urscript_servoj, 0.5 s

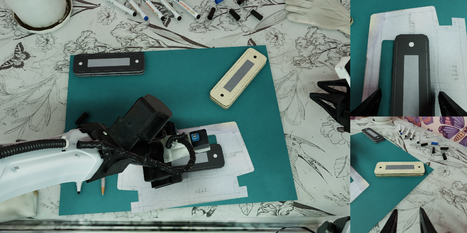R joints -37 91 44 -25 -61 -71, 314 -350 109, 63 62 -47, 70 -71 1, 29. L joints -53 105 52 -5 17 29, 213 -49 30, 6 -59 -81, -100 -8 -2, 77. Camera 23 -24 712, 39 -3 -92, -7 -100 0
servoj([-0.6407, 1.5871, 0.7615, -0.4443, -1.0646, -1.2468]) # right
rq_move(173) # right
servoj([-0.9171, 1.8313, 0.9151, -0.0956, 0.3046, 0.5116]) # left
rq_move(40) # left

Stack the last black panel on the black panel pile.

rq_move(172) # right
servoj([-0.9163, 1.8572, 0.9212, -0.1122, 0.3069, 0.5103]) # left
rq_move(38) # left
